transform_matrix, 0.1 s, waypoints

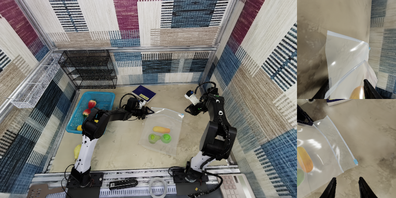R 363 -345 156, 42 44 -79, 60 -79 -13, 36. L 411 -97 34, 10 -89 -44, -6 -45 89, 51. Camera -110 -75 883, 62 -1 -79, -4 -100 -2
right matrix: 0.686 0.596 0.417 0.363 0.418 -0.792 0.445 -0.345 0.595 -0.131 -0.793 0.156; gripper: 0.036
left matrix: 0.993 -0.055 0.100 0.411 0.064 -0.450 -0.891 -0.097 0.094 0.891 -0.444 0.034; gripper: 0.051

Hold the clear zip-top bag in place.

right matrix: 0.684 0.594 0.423 0.364 0.422 -0.795 0.435 -0.346 0.595 -0.119 -0.795 0.156
left matrix: 0.991 -0.051 0.122 0.417 0.085 -0.461 -0.883 -0.096 0.101 0.886 -0.453 0.019; gripper: 0.040
